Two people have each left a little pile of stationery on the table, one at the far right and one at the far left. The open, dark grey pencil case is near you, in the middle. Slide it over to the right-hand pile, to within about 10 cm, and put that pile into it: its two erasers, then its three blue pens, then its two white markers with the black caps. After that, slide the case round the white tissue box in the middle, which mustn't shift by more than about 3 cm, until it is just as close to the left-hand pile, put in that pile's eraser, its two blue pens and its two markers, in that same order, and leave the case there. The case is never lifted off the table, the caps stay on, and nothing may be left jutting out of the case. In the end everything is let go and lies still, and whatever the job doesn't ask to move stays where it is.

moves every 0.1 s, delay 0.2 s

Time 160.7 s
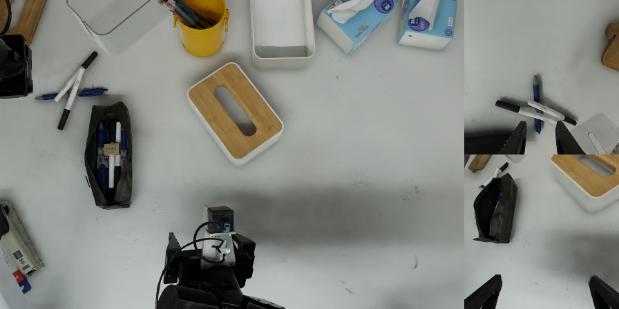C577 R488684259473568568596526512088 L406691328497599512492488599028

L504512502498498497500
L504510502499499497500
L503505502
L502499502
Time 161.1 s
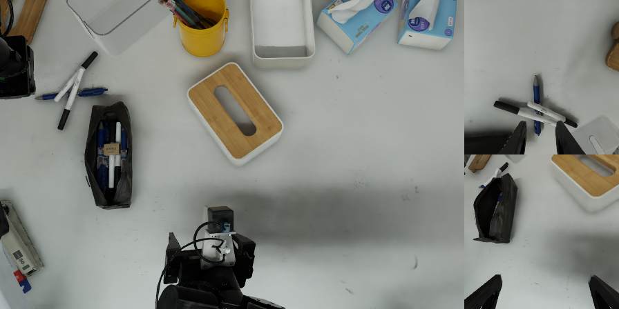C577 R488684259473568568596526512088 L407694328499600510490490599028

hold
hold
hold
hold
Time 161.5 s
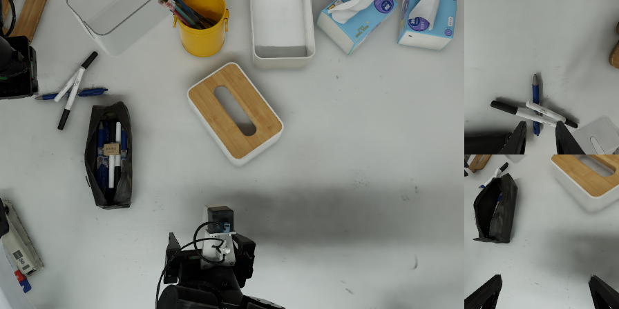C577 R488684259473568568596526512088 L408695329500599510490490599028

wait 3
L499498500
L499498500
L500498500
L499498500
L499498500
L500498500
L500498500
L500498500
L500498500
L500498500
L499508499496500500500
L499517499492500499500
L499531500492500499500
L499548500492500499500
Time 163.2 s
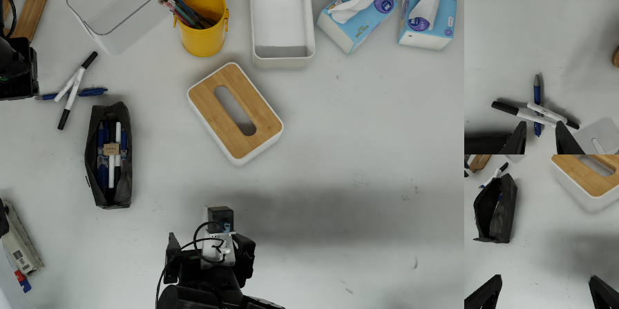C577 R488684259473568568596526512088 L408695329500600510490490599028

L500544496492500499500
L499540497494500500500
L499535499496500500500
L499534498495500500500
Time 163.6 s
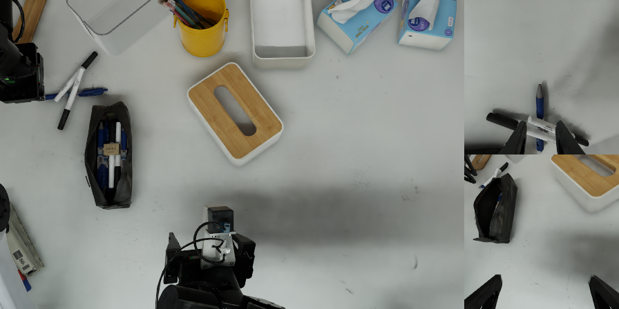C577 R488684259473568568596526512088 L408704329501600504490496599028

L499533497494500500500
L499528497495500500500
L499521497496500500500
L499516497496500500500
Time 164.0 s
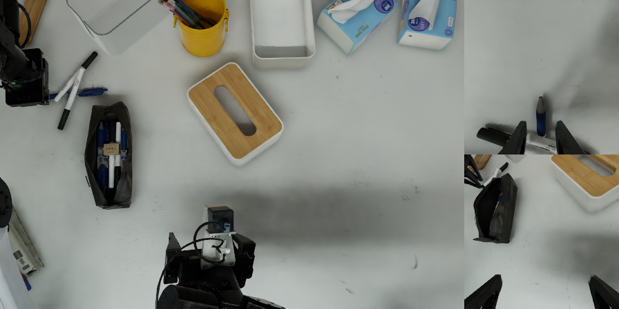C577 R488684259473568568596526512088 L408710328501600502490498599028

L499514497496500500500
L499514497496500500500
L499514497496500500500
L499512497497500500479
